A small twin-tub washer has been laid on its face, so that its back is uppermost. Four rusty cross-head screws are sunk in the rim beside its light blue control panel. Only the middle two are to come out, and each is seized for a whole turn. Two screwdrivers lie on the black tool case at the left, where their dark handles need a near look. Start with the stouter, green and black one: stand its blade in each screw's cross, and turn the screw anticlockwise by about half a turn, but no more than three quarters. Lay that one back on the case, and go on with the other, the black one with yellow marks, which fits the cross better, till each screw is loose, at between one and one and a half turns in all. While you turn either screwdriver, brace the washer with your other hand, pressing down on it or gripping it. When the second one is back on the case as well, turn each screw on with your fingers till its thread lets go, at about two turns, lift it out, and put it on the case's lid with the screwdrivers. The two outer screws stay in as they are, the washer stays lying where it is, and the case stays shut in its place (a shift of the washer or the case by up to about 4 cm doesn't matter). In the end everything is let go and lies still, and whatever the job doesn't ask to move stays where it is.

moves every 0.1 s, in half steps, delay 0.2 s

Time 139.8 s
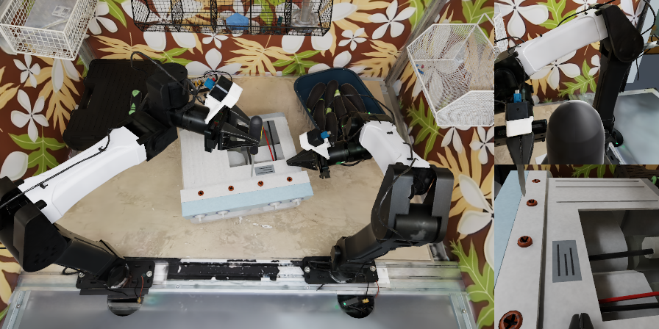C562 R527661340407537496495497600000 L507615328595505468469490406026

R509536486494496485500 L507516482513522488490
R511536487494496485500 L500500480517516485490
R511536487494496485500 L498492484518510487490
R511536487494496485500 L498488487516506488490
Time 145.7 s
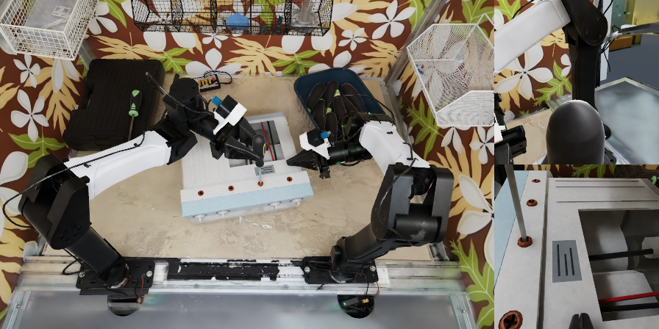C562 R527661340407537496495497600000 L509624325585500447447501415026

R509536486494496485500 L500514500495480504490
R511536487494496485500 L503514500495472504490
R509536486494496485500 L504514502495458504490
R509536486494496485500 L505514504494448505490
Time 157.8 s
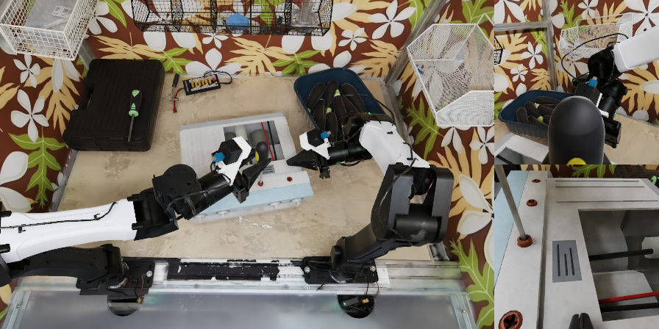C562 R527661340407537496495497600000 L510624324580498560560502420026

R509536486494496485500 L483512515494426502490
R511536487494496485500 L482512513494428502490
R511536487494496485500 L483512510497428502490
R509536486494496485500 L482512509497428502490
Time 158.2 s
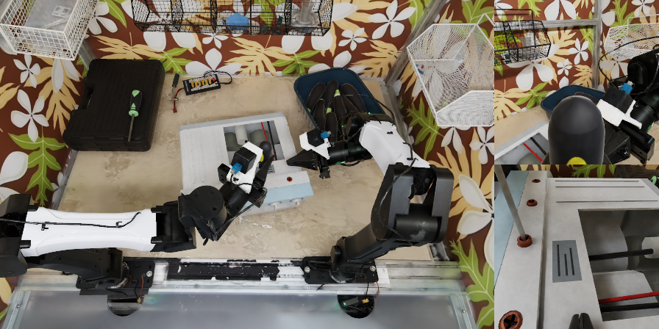C562 R527661340407537496495497600000 L511624325555499584584501445026

R509536486494496485500 L483510507497428502490
R511536487494496485500 L482510506497428502490
R509536486494496485500 L484508505500448503490
R509536486494496485500 L486508501500470503490
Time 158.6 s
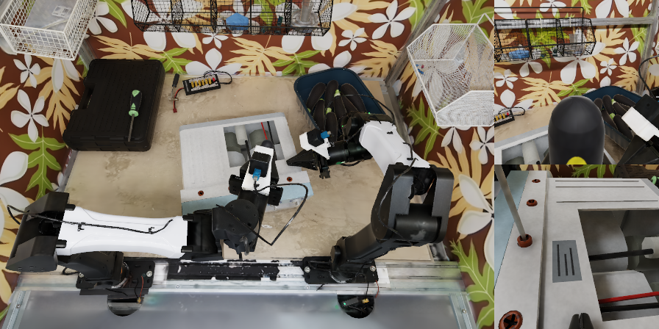C562 R527661340407537496495497600000 L511624326523500597597501477026

R511536487494496485500 L490502497500498503490
R511536487494496485500 L498498497499514506490
R509536486494496485500 L499480498499520506490
R509536486494496485500 L500462497501520504490
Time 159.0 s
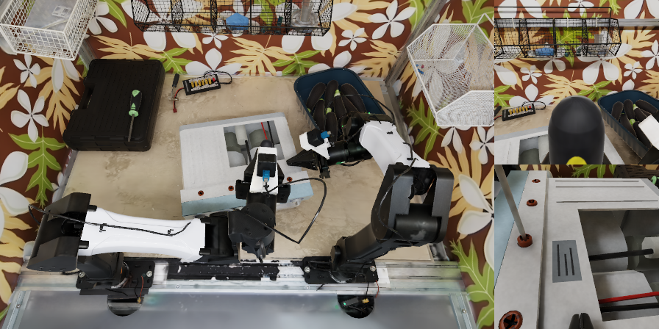C562 R527661340407537496495497600000 L510624326511500599599500489026

R511536487494496485500 L500446497501512504490
R511536487494496485500 L495430496501506502490
R509536486494496485500 L489420498500518497490
R511536487494496485500 L483412497501532492490
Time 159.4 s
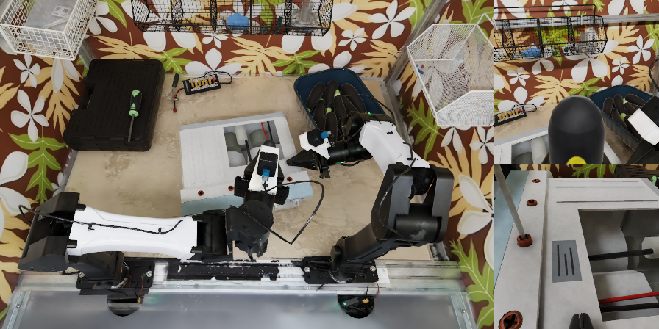C562 R527661340407537496495497600000 L512624326520501598598505480026

R511536487494496485500 L461410494501562487490
R511536487494496485500 L440414489498588484490
R509536486494496485500 L434426484497608482490
R509536486494496485500 L447430472499622481490
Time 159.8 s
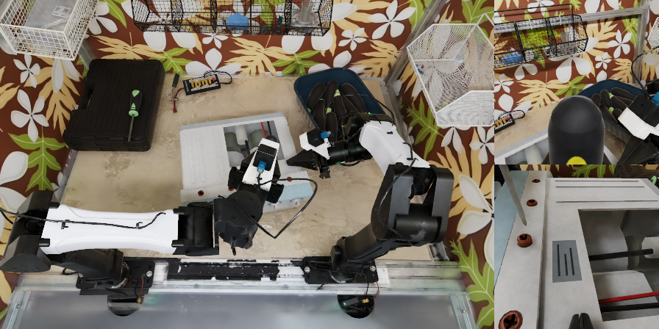C562 R527661340407537496495497600000 L509620327538505593592509462026

R511536487494496485500 L465442456500632483490
R509536486494496485500 L477452438502640486490
R509536486494496485500 L476454426503650488490
R511536487494496485500 L461446417505658484490
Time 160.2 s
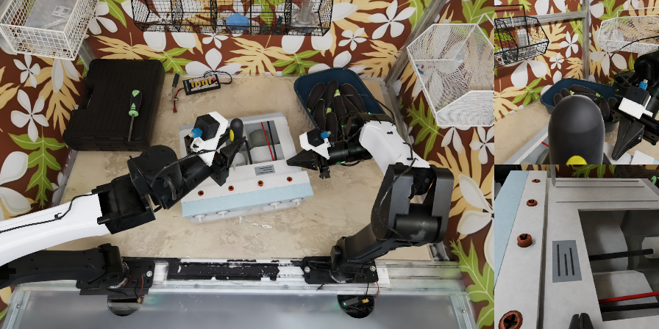C562 R527661340407537496495497600000 L496617332574508567567502426026

R511536487494496485500 L465434412507656480490
R509536486494496485500 L472432411511652477490
R509536486494496485500 L480426415517634475490
R511536487494496485500 L481416420526612471490
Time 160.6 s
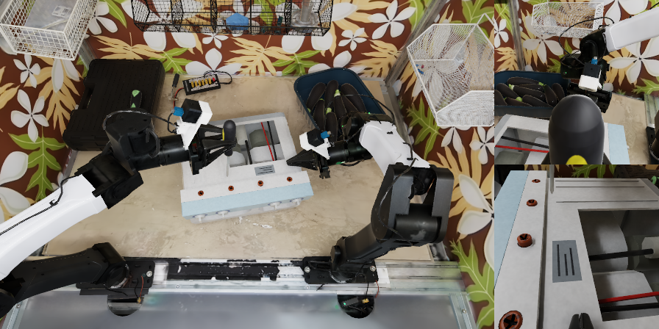C562 R527661340407537496495497600000 L493622332596513523525489404026

R511536487494496485500 L482418421533584471490
R509536486494496485500 L484428430537560473490
R509536486494496485500 L485442449537540476490
R509536486494496485500 L490458465535528480490
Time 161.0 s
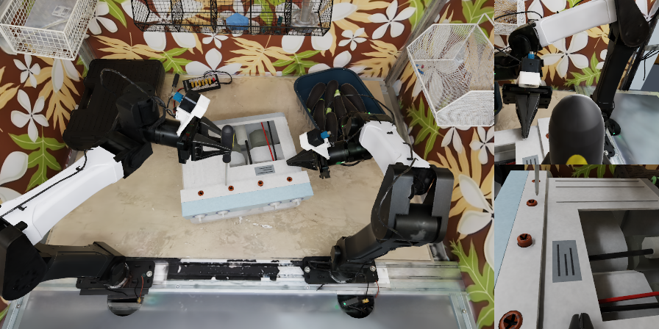C562 R527661340407537496495497600000 L492623328597505477478480404026

R511536487494496485500 L492472476531516482490
R509536486494496485500 L491482482528510484490
R511536487494496485500 L494478485527506485490
R509536486494496485500 L495468489527504485490
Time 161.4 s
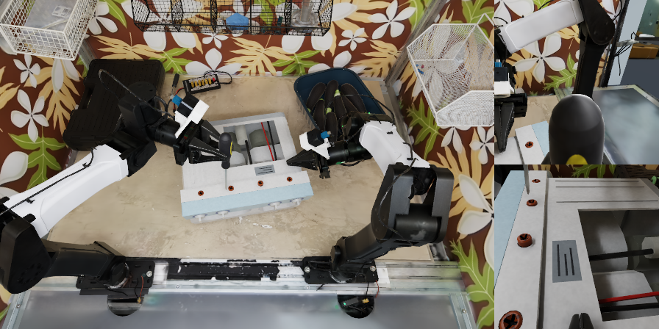C562 R527661340407537496495497600000 L491623324593502464465485408026

R509536486494496485500 L496464491527502485490
R511536487494496485500 L497464492525500487490
R511536487494496485500 L497464492525500487490
R511536487494496485500 L497466492525500487490
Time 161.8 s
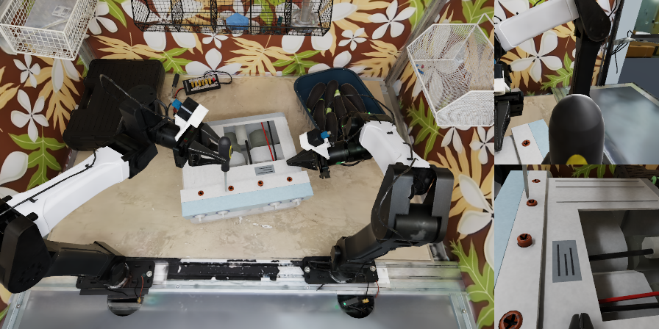C562 R527661340407537496495497600000 L491624323593502462463486408026

R509536486494496485500 L497466492522500486490
R509536486494496485500 L495470494519500489490
R511536487494496485500 L495474494514500492490
R511536487494496485500 L496484495505500496490
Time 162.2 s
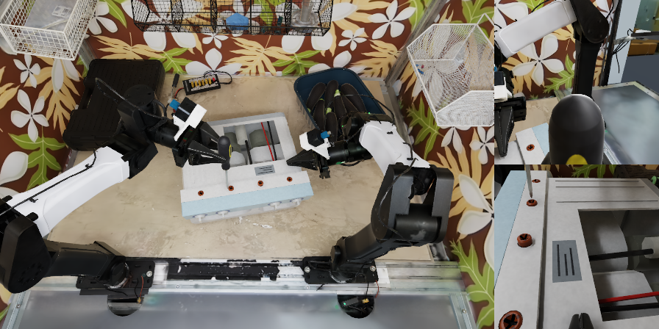C562 R527661340407537496495497600000 L491622323593501462463493407026

R509536486494496485500 L499492498
R509536486494496485500 L500496500
R509536486494496485500
R511536487494496485500
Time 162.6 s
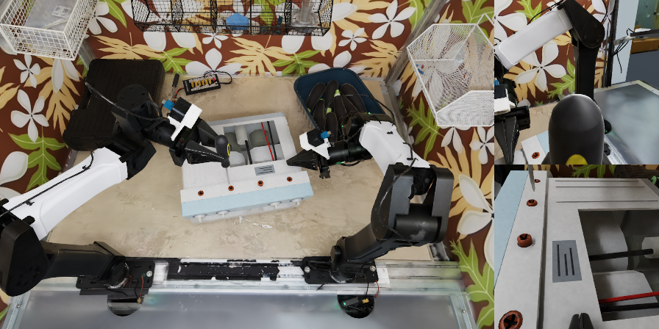C562 R527661340407537496495497600000 L491620322593500462462499407026

R511536487494496485500
R511536487494496485500 L505504496498504501490
R509536486494496485500 L507510492498510501490
R509536486494496485500 L505512494498510501490
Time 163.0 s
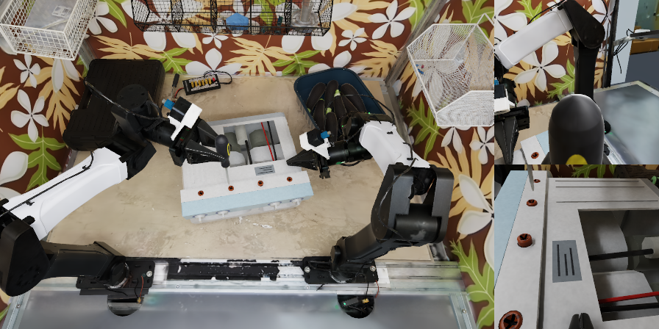C562 R527661340407537496495497600000 L491620322593500462462498407026

R511536487494496485500 L503514498498508501490
R511536487494496485500 L504518499498508501490
R509536486494496485500 L504520502498508501490
R509536486494496485500 L504526502497508502490
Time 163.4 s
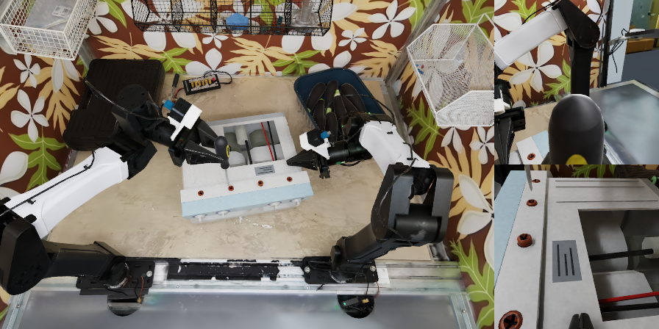C562 R527661340407537496495497600000 L490620321591500459459499409026

R511536487494496485500 L504530502497508502490
R509536486494496485500 L504532499497506502490
R509536486494496485500 L503536498495504504490
R509536486494496485500 L503540498495502504490
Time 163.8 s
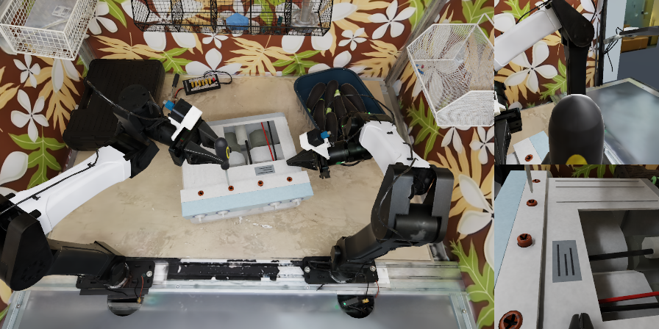C562 R527661340407537496495497600000 L490621321590500456456501410026

R511536487494496485500 L504540499495500504490
R511536487494496485500 L506532501
R509536486494496485500 L504526502
R511536487494496485500 L504528502
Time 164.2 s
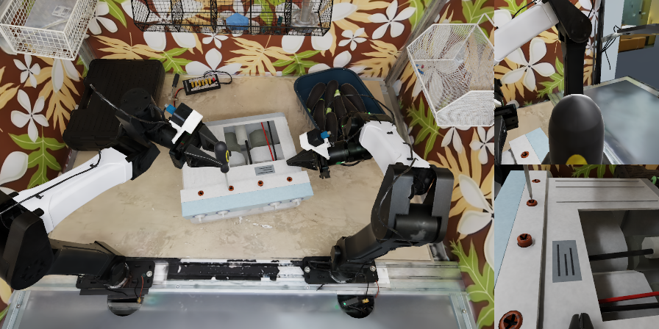C562 R527661340407537496495497600000 L490623320589500455455500411026

R511536487494496485500 L504528502
R511536487494496485500 L504528502
R509536486494496485500 L504528502
R509536486494496485500 L505526504494500502490
R509536486494496485500 L506526505492500503490
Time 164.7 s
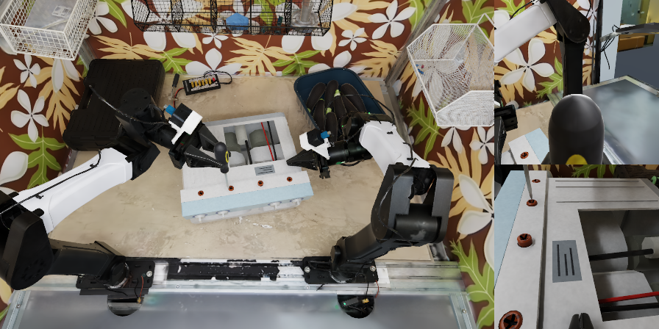C562 R527661340407537496495497600000 L490623320589500455455501411026

R509536486494496485500 L508526507491498504490
R511536487494496485500 L509526508489498505490
R509536486494496485500 L509526508489498505490
R509536486494496485500 L510526510489498505490
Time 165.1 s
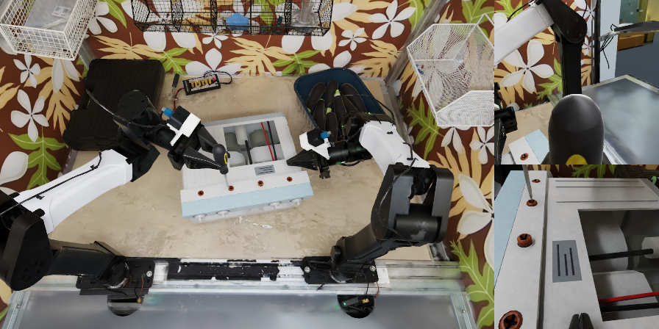C562 R527661340407537496495497600000 L489623319589500454454503411026

R509536486494496485500 L510526510489498505490
R511536487494496485500 L518516514489492505490
R511536487494496485500 L529506519489486505490
R509536486494496485500 L529510519489482505490
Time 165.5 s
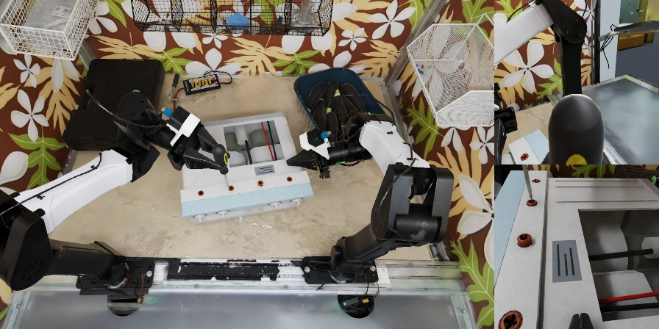C562 R527661340407537496495497600000 L489623319589500454454504411026

R509536486494496485500 L523514515489480505490
R509536486494496485500 L511514512494490505490
R511536487494496485500 L506518505494502505490
R509536486494496485500 L501520502495508504490
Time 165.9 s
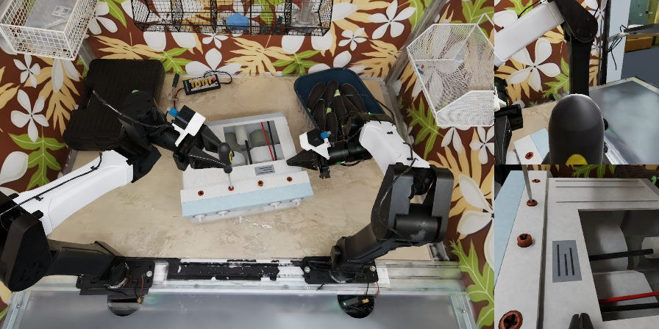C562 R527661340407537496495497600000 L492624320591500459459501409026

R509536486494496485500 L498524501495512504490
R509536486494496485500 L501524504494510505490
R509536486494496485500 L504522505491506504490
R511536487494496485500 L506522508488502507490
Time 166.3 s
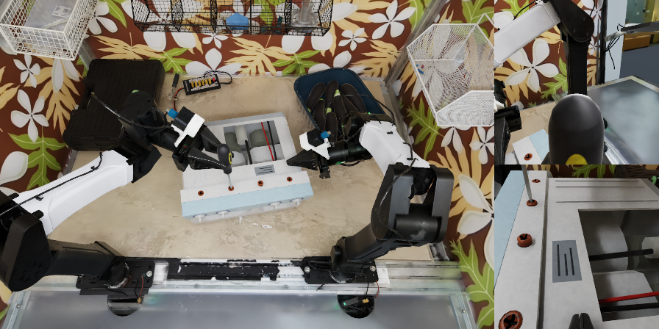C562 R527661340407537496495497600000 L491624319590500456456503410026

R511536487494496485500 L506522508488500507490
R509536486494496485500 L504522509488500507490
R511536487494496485500 L506522508488500507490
R509536486494496485500 L506522508488500507490
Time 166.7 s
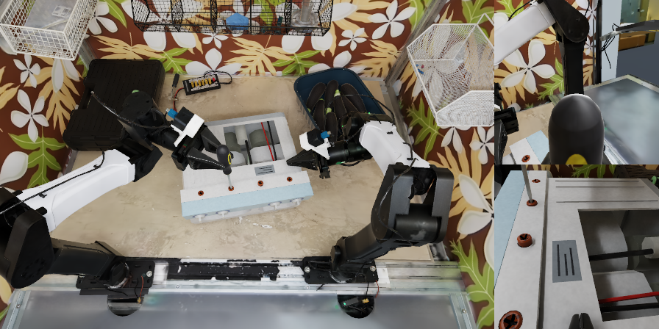C562 R527661340407537496495497600000 L491624319589500454455504411026

R511536487494496485500 L505522506490500507490
R511536487494496485500 L503522508490498507490
R509536486494496485500 L503522508490498507490
R509536486494496485500 L505520506489498505490
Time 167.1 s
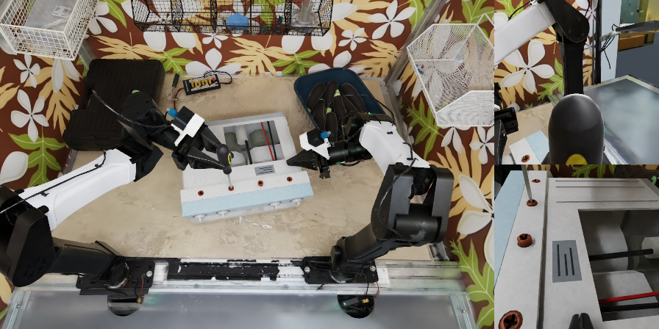C562 R527661340407537496495497600000 L491624319589500454454503411026

R511536487494496485500 L505520506489498505490
R511536487494496485500 L506520508489498505490
R509536486494496485500 L504520509489498505490
R509536486494496485500 L504520509489498505490
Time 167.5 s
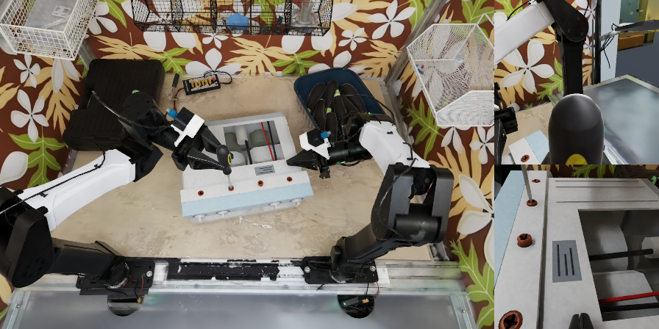C562 R527661340407537496495497600000 L491624319589500454454504411026

R511536487494496485500 L504520509489498505490
R511536487494496485500 L506520508490498507490
R511536487494496485500 L506520508490498507490
R509536486494496485500 L506520508490498507490
